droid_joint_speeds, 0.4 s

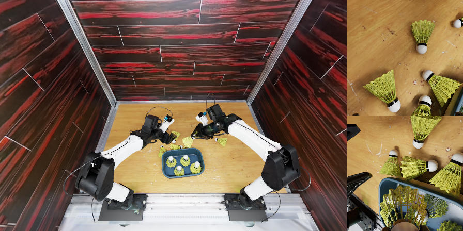R joints 25 91 74 -46 -34 28, 297 -58 190, 9 66 -74, 15 -75 -65, 24. L joints -25 85 52 -10 22 10, 340 77 158, 46 -63 -62, -74 -66 12, 76. Camera -118 45 884, 63 2 -77, 0 -100 -2

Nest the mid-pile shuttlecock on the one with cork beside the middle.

[1.07, -0.17, 0.15, -0.44, 1.10, -0.03, 0.79, -0.22, 0.86, 1.32, -1.36, -0.64, -0.73, 0.15]
